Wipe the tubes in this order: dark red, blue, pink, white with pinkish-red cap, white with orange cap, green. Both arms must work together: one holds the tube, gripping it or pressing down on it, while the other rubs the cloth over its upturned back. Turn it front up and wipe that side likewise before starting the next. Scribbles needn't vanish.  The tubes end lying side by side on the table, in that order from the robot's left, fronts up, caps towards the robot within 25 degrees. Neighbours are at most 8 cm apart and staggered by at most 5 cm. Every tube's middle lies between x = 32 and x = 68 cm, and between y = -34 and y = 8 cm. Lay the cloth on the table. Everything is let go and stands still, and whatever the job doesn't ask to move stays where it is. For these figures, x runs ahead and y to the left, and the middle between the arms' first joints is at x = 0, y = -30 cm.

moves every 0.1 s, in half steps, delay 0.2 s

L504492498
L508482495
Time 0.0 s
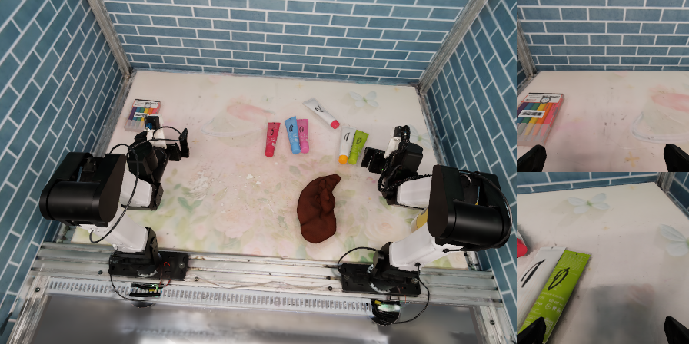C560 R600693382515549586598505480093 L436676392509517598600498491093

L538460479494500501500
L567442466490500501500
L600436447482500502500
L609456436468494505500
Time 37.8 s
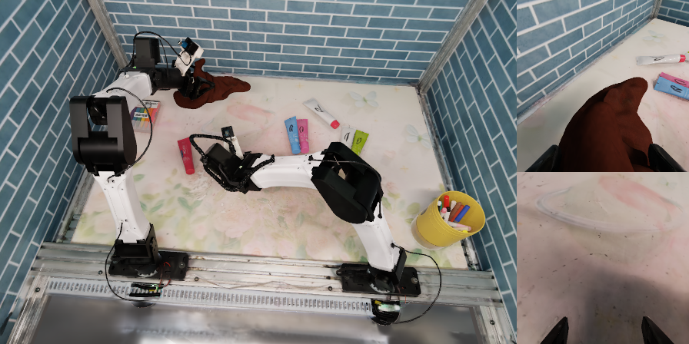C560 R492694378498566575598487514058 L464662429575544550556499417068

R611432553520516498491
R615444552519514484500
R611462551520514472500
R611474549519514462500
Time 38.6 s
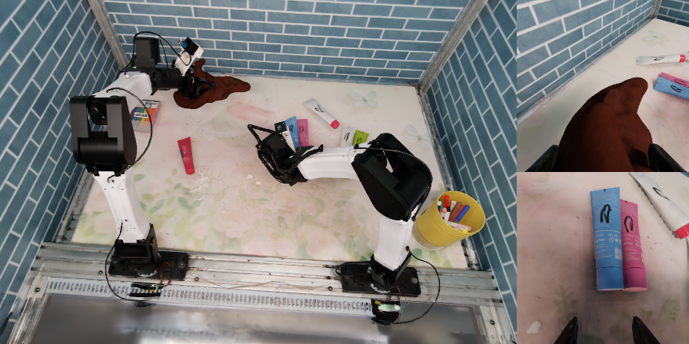C560 R534697383527565571591458503043 L464662429575544550556499417068

R491464537524504498500
R489460537524504504500
R487460535525506506500
R487462535523506506500
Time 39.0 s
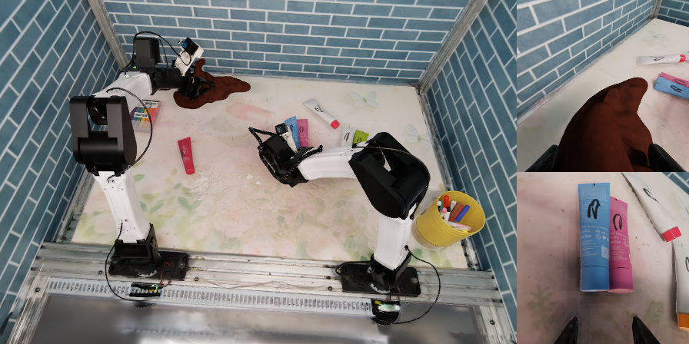C560 R535698383530563572588453504043 L464662429575544550556499417068

R487460535523506506500
R485464531521504506500
R484466529517504509500
R486474523513502509500
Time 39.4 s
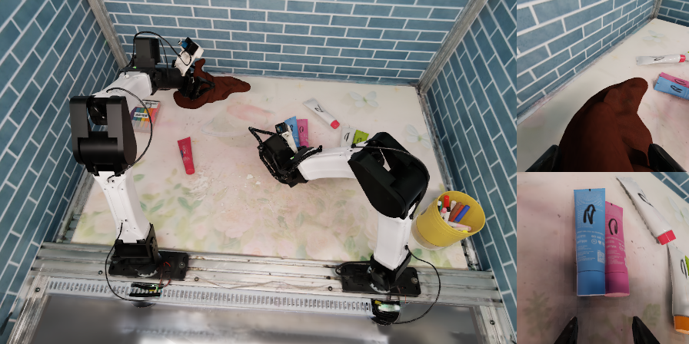C560 R535696384531560574588452501043 L464662429575544550556499417068

R489484513508500505500
R496496504
hold
hold
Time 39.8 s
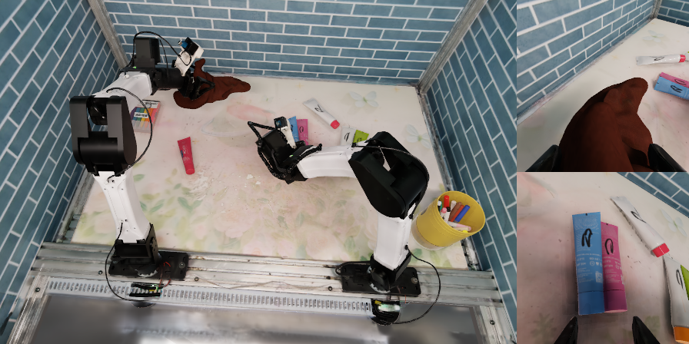C560 R533693387530556577590456497043 L464662429575544550556499417068

R502504498
R502504498
R502504498
R502504496
R502504498
R502504498
R502504498
R502504496
R502504496
R502504496
R502502498
R500502498
hold
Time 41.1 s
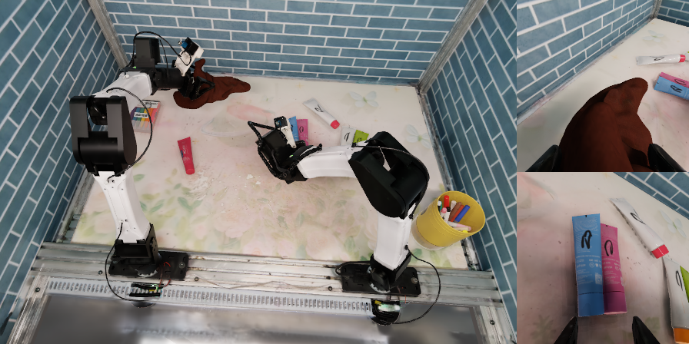C560 R533693387530556577589455497043 L464662429575544550556499417068

hold
R499502508498498498500
R496504518498494496500
R493514539499490494500
R489522557501484492500
R483532560503484492500
R477530558506484496500
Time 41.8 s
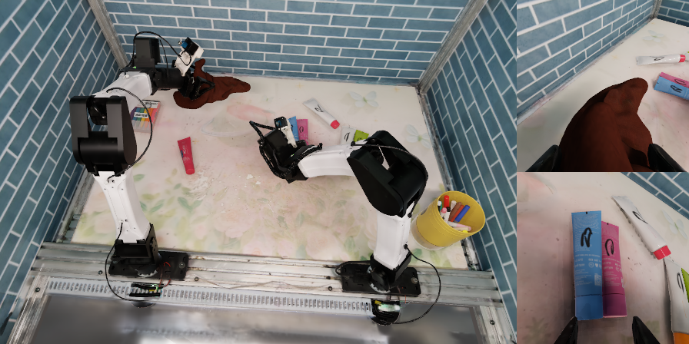C560 R535697390530557577587451501043 L464662429575544550556499417068

R478532542506488499500
R478530530506492501500
R480524522506494503500
R485530513
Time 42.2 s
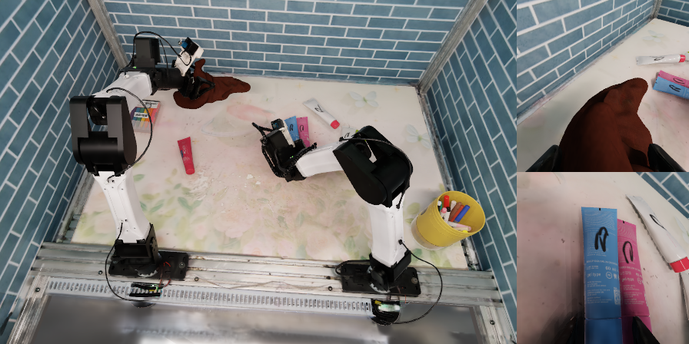C560 R534702396528554579586449505042 L464662429575544550556499417068

R490530505
R494530501494496499500
R498532496490496497467
R500532496490496497467
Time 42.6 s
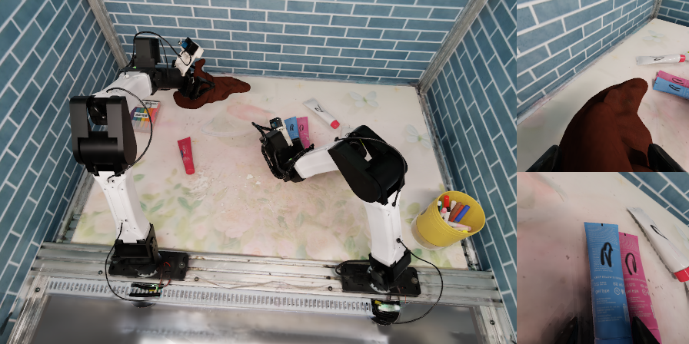C560 R532702398527551582587451503042 L464662429575544550556499417068

R498526496492496497482
R500524496492496499483
R483506489492494501483
R468488483490492503490
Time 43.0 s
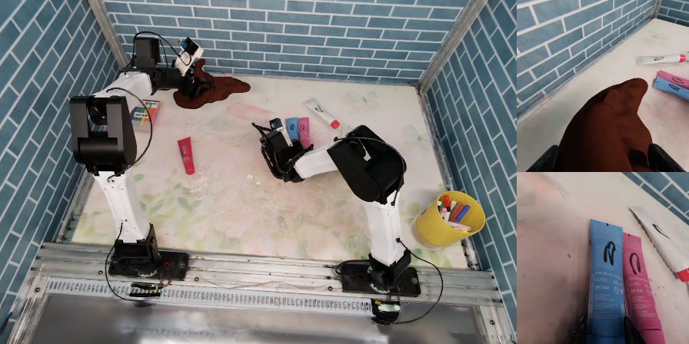C560 R532703398527551582587450503028 L464662429575544550556499417068

R429462468491486509490
R398436455489480517490
R359420442492474527490
R340410439495474533490
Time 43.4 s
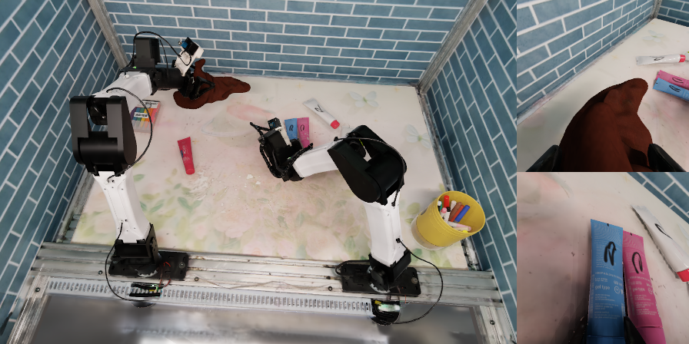C560 R528702395523556580586450509028 L464662429575544550556499417067

R341412445499478536490
R345418449499482538490
R355426452499484538490
R362432454497484536490
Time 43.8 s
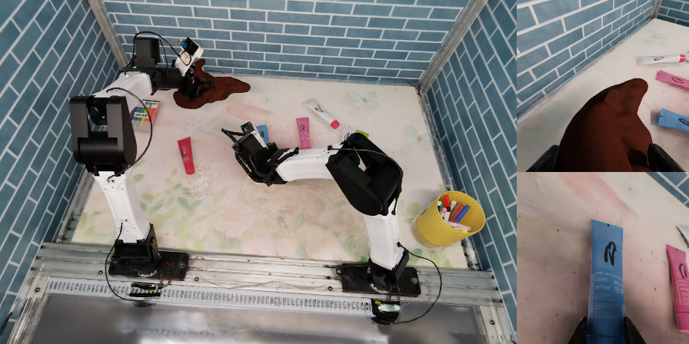C560 R503695385503562578588462527028 L464662429575544550556499417067

R391448465497490530490
R418466475498492522490
R453478486499498514490
R473480494501502510490
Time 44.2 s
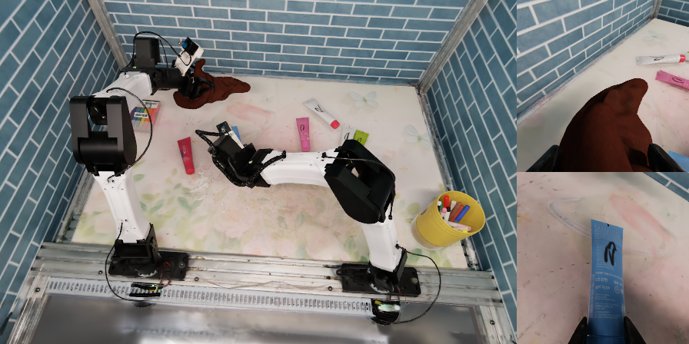C560 R485689379488564576590474536027 L464662429575544550556499417067

R478474502503502512490
R476468504505502512490
R474466504507502513490
R476464506507502513490
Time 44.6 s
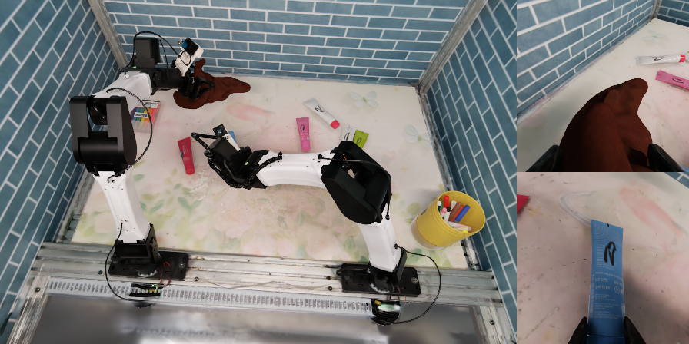C560 R485691377488566574589475537027 L464662429575544550556499417067

R478468504507502511490
R484476503507502507490
R490482503506502505490
R496488504504502504490
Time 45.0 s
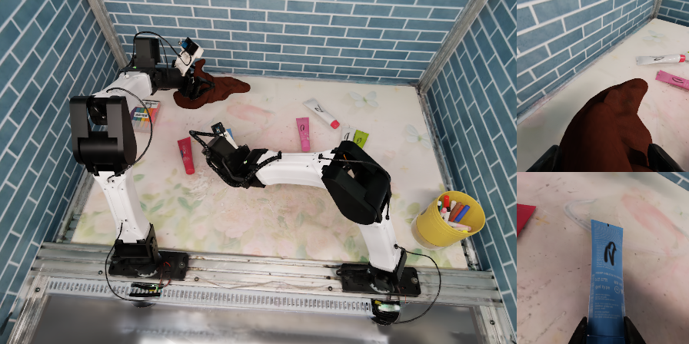C560 R482688378486565575591478536027 L464662429575544550556499417067

R503492506
R504494504
R504496504
R504496504
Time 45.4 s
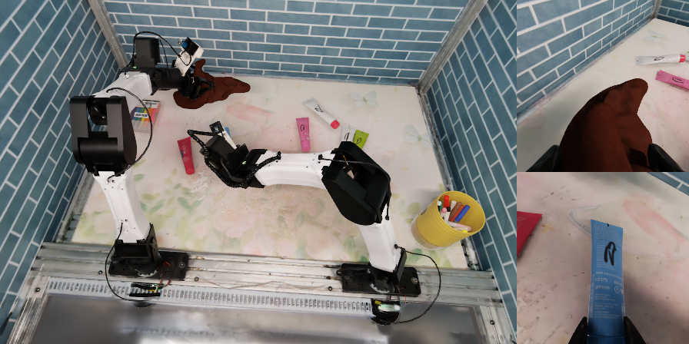C560 R481687378485563576591479536027 L464662429575544550556499417067

R504498502
R504498502
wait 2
L507502483498506500490
L513502465500512500490
L530502423500524500490
L542496386502534500490
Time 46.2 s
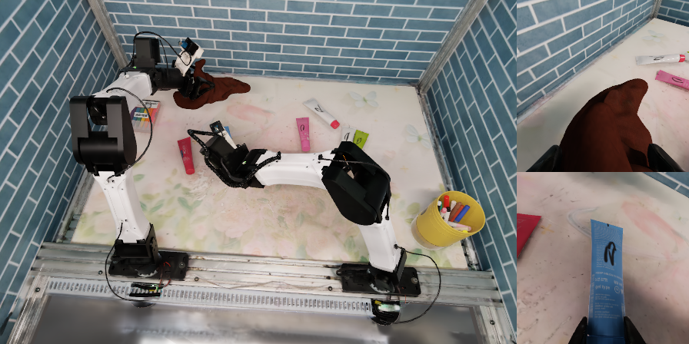C560 R481687378485563576591479535027 L464663428575545549555497417067

L553488363506542499490
L562484356514546497490
L552508381514540497490
L538536406510532497490
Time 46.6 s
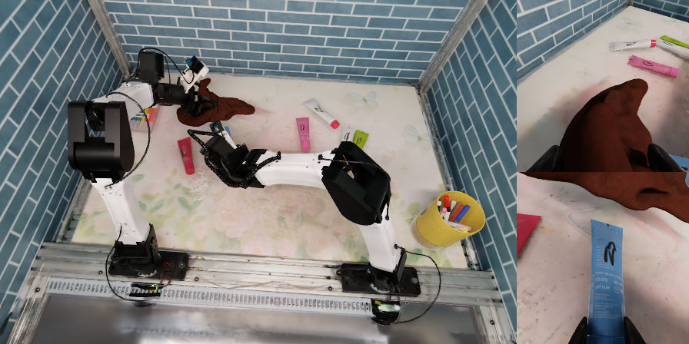C560 R481687378485563576591479535027 L470668410581547534541494409067

L520538448510520497490
L510526477512512497490
R496490504 L502518500510508499490
R495486506504502504490 L495516516506506499490
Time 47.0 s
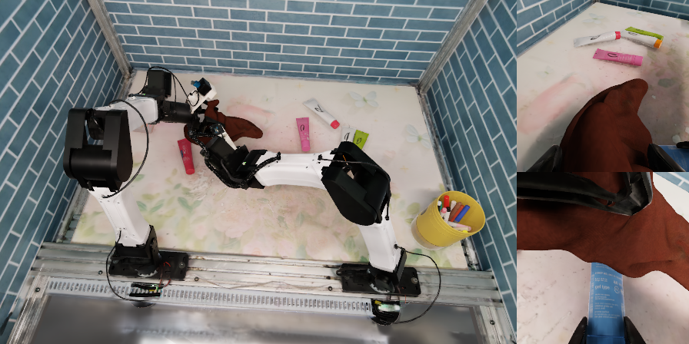C560 R482689377486565575590477537027 L474674399586544525530496405067

R493486507506502505490 L485520541
R493484507506502505490 L479522560
R491484507506500505490 L475518556503498508490
R490488503504500504490 L471514541503496510490
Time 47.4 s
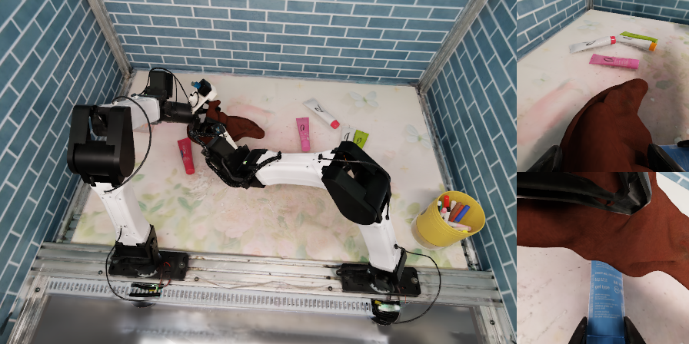C560 R483689378487565575591477535027 L475674403589541522526495403067

R492490503 L484504503503496510490
R496492500 L496498478503498510490
R498496498 L504498455503496508490
R498494500 L513494439501496508490
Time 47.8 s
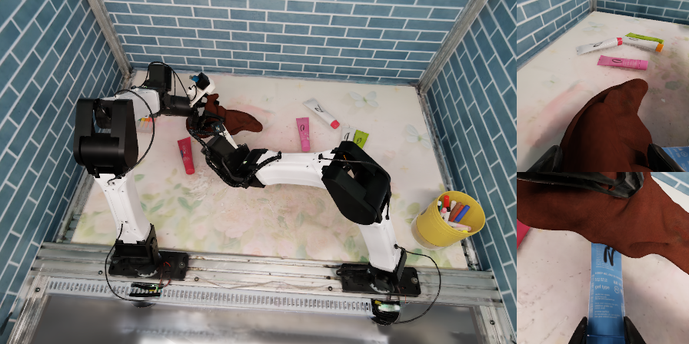C560 R482688378486563576591478535027 L474674406588541522526496404067

R501494506 L510500451499496506490
R503492508 L511510469494498504490
R503494508 L499522508492500503490
R501494508 L487528533490498503490
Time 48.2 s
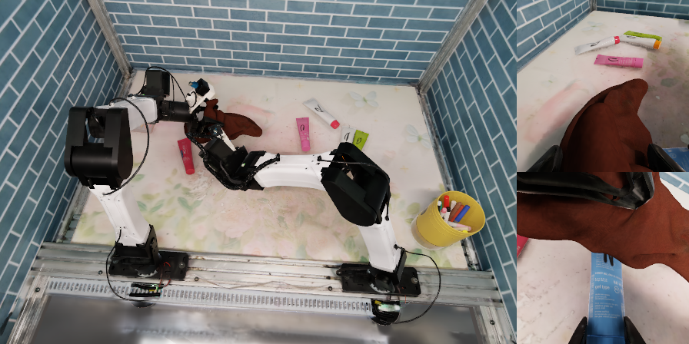C560 R481688376485564576590478536027 L474673400587542526527502404067

R501494508 L475526562490498503490
R496494502 L467524583495498506490
R492494499499498506490 L452498594499496510490
R494500495497498506490 L446474593499496510490
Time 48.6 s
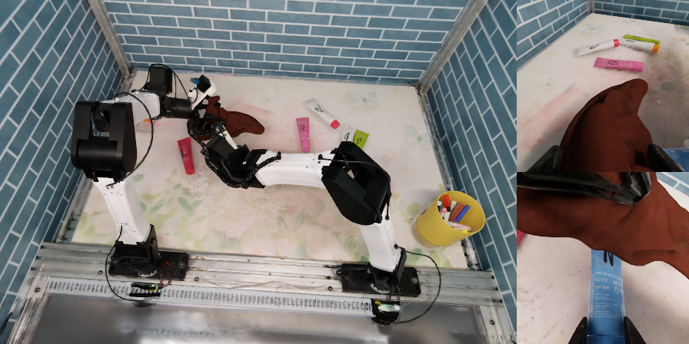C560 R483687379487563576591478534027 L474674408589540522525497403067

R497510490484498525490 L451452580499498508490
R501526486471498541490 L460436570497500506490
R502546480455498564490 L471454541492500505490
R508568477441498579490 L480476520488500503490
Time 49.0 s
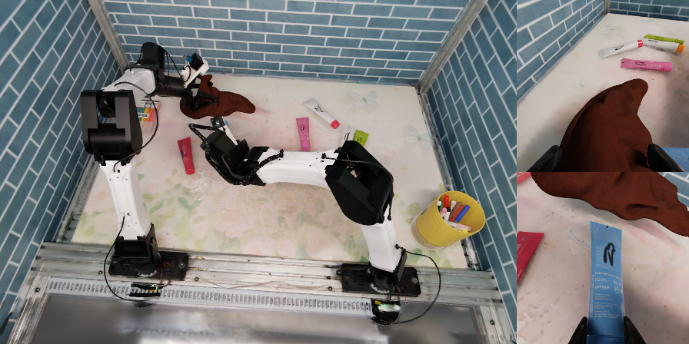C560 R479681380478559578594490534027 L467666426587542526527502404067

R506580473432496592490 L486502495484500501490
R493578466428496600490 L489510493486500501490
R480566460429496608490 L491508493490500501490
R472552456429496614490 L490502497
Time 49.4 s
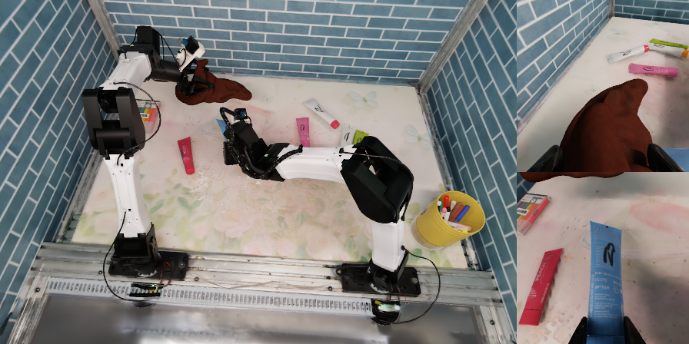C560 R483686382453559566587543524027 L466663428587544523527499404067

R472542456432498618490 L490498501
R475540460434500618490 L490498501
R479552464433500614490 L492498501
R485564461431500610490 L496500500
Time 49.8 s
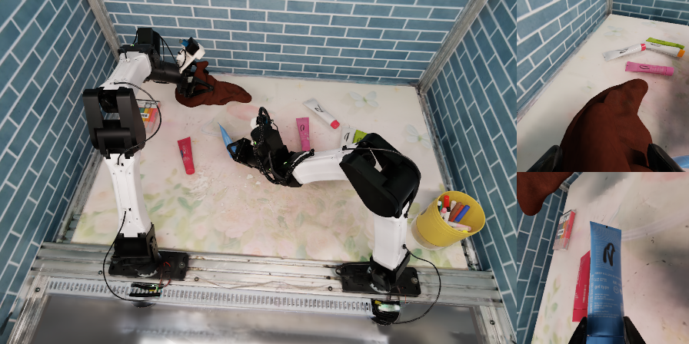C560 R481686381430540559553584507027 L465663428587544523527497404067

R491564463438500600490
R495552464445500589490
R501540466461496564490
R503534466471494541490
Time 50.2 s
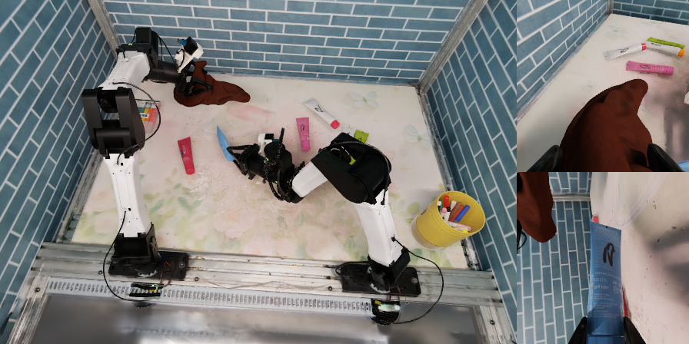C560 R478693381420515558504598481027 L464663428587544523527497404067

R505534467480490520519
R505548467482488506519
R505566467482488496515
R505580467481488488500
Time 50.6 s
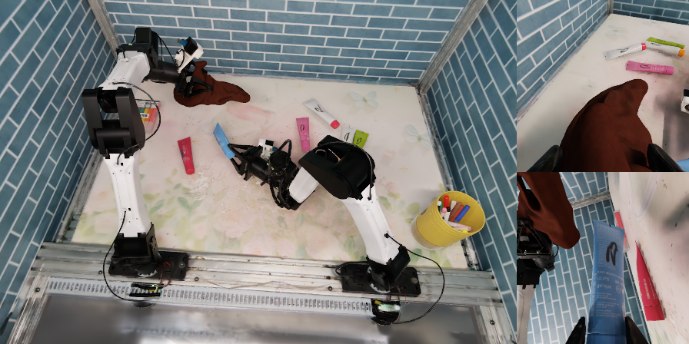C560 R478686381419497559481596478045 L464663428587544523527497404067

R505588467481488484500
R505594467478488482500
R506592471478490482500
R504572478483492485500
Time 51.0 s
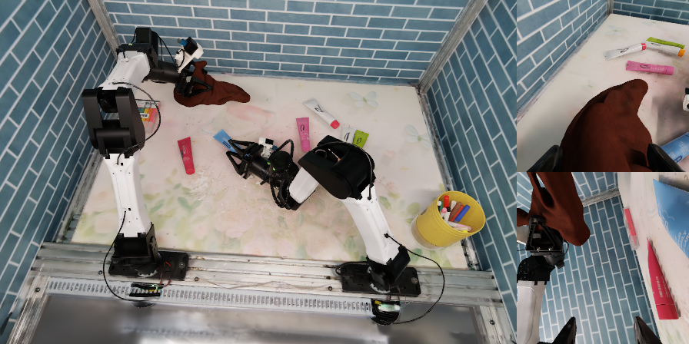C560 R478687380419497558480595477045 L464663428587544523527497404067

R501540486498490476500
R499520492509490467500
R501522492526484434500
R503522490542482404500
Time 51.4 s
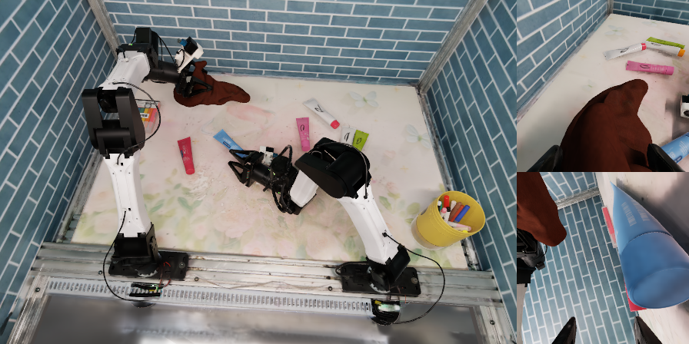C560 R478695377416505554489596473045 L464663428587544523527497404067

R507514485558480379500
R509508485571478363500
R511510483576480353500
R514518481577484345500
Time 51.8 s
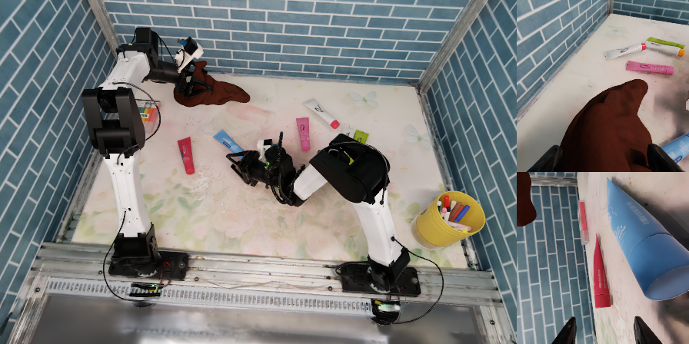C560 R479696375421534551536593494045 L464663428587544523527497404066

R529524482573492343524
R543518490569498348524
R550504502560504374513
R551498512548506400500
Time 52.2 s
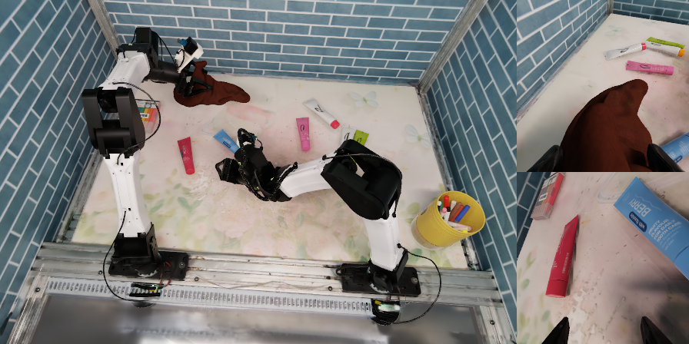C560 R476699370448560561585546527068 L464663428587544523527497404066

R552504516532508431500
R542504517520508454500
R527492514514506475500
R513484511511504485500
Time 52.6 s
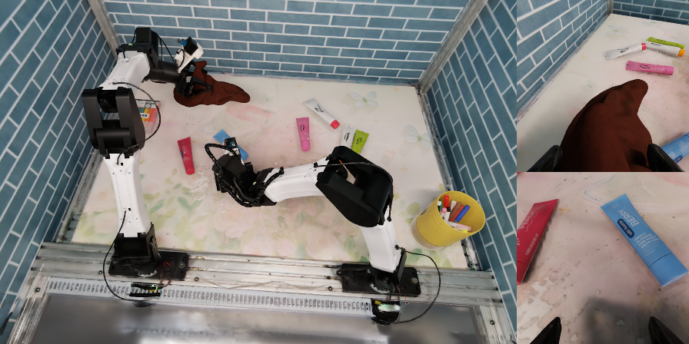C560 R481700370472564571595507532069 L464663428587544523527497404066

R505482510509504491500
R501482510507504493500
R499484508506502497500
R498488504
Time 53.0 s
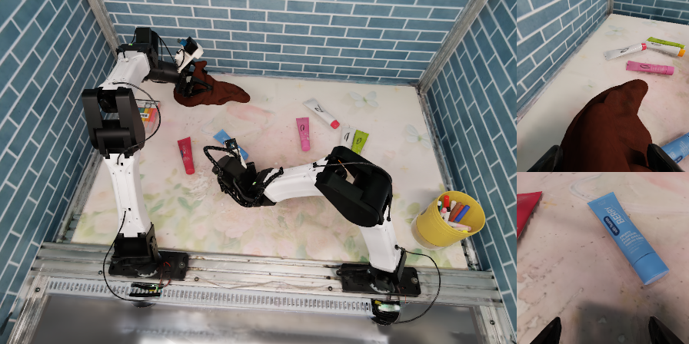C560 R483700371476564573595500530069 L464663428587544523527497404066

hold
hold
hold
hold
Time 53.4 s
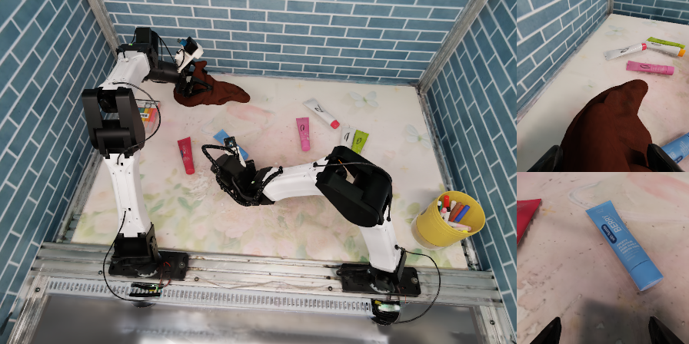C560 R483698372477563575595499530069 L464663428587544523527497404066

R501498506500496500500
R501498514500490500500
R505498534500478502500
R506498550498466504500
R514502565498458504500
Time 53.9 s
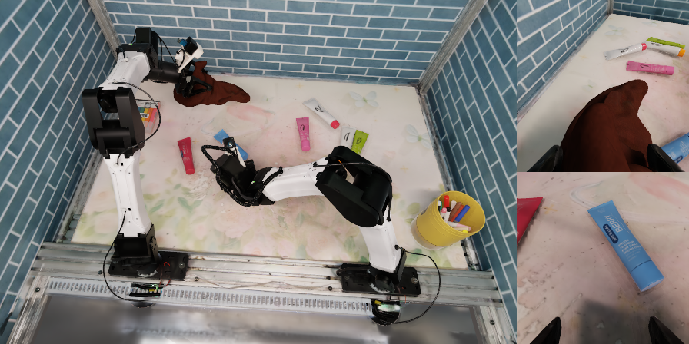C560 R482698372475563574594497534069 L464663428587544523527497404066

R512500569498450504500
R501510560501444506500
R494526551501442506500
R489544533501450506500
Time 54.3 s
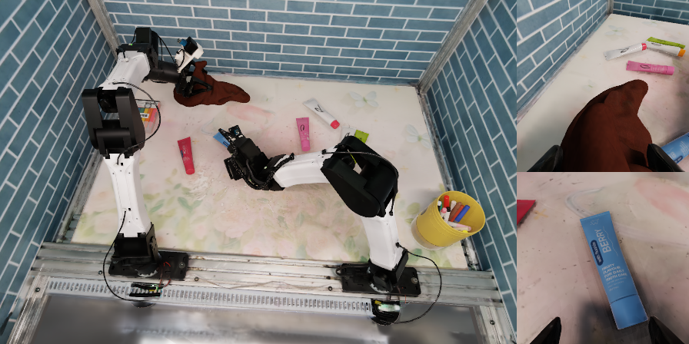C560 R487699385464564568587498549069 L464663428587544523527497404066

R486556519500458504500
R480540506501470506500
R480524502503480508500
R488522495498486504460
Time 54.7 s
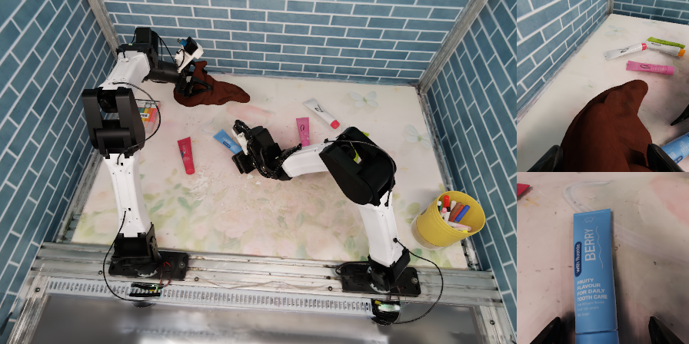C560 R488705391451563560577499564069 L464663428587544523527497404066

R496522494496492502460
R502520496496494500460
R504518496496496500479
R504514496494496501482
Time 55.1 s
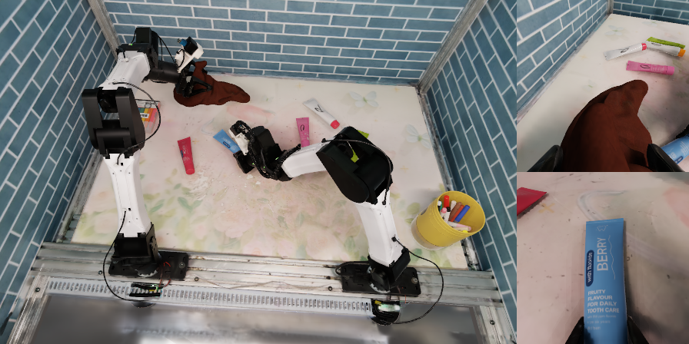C560 R486705391448562559575499566028 L464663428587544523527497404066

R504510496494496501483
R501484488494504499483
R496460480494512499490
R491428463494528499490 L500500498
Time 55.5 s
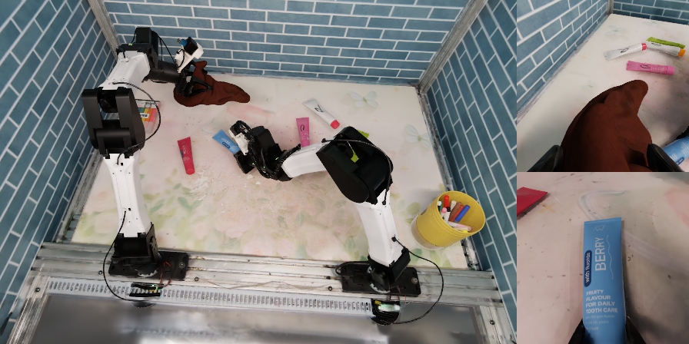C560 R486705390448562559575499567027 L464663428587544523527497404066

R484398449494542503490 L501500494
R478388450499550506490 L513498465
R478388460503558510490 L522496434
R496414480503552510490 L537484392
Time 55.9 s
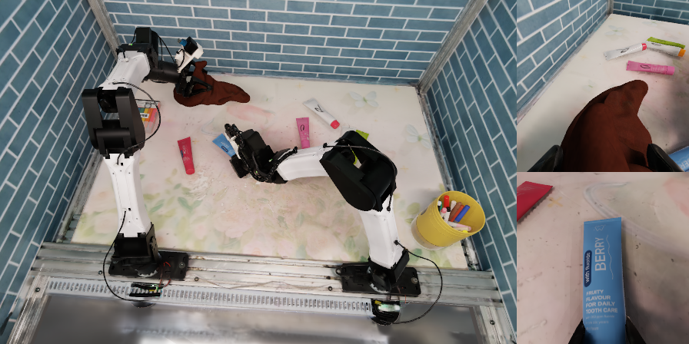C560 R482699381459567562582497557027 L464664428587544523527497404066

R511442491503546508490 L550454377512500499490
R522462502501532508490 L554458381518500500490
R519464510503522510490 L547482396518498498490
R509460515505516512490 L529520435514496499490
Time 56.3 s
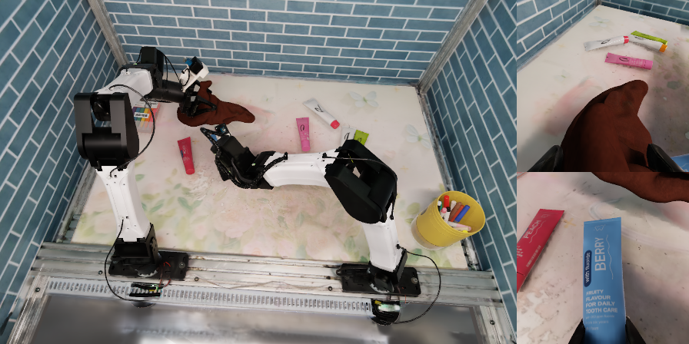C560 R480692376472567569591495541027 L471666407587546520526492404066

R501456514505510514490 L515546467510494499490
R497456514505508514490 L504534500510494501490
R495454514505506514490 L499516510510496501490
R495456514507506513490 L493502533510498499490
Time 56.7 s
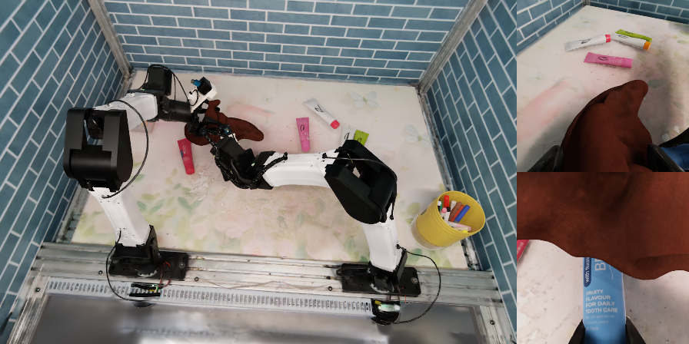C560 R482693376476568569593495538027 L475673397587545521527494404066

R495464510505504512490 L484508546506498499490
R495474508505502508490 L479514558
R493478509505502508490 L473516561
R493478507504500506490 L477504534
